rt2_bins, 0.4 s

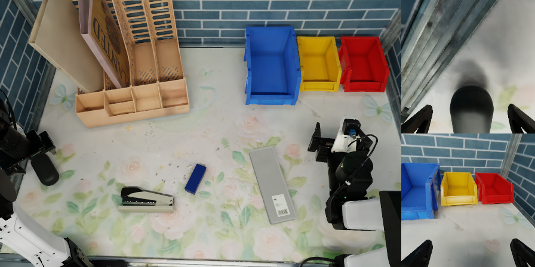R 365 -329 109, 97 -15 -18, -14 -99 8, 88. L 291 493 31, 1 0 -100, 63 -77 1, 88. Camera -26 -11 837, 45 5 -89, 3 -100 -4

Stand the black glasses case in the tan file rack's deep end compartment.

0 128 128 128 128 128 128 0 129 127 128 128 128 128 0
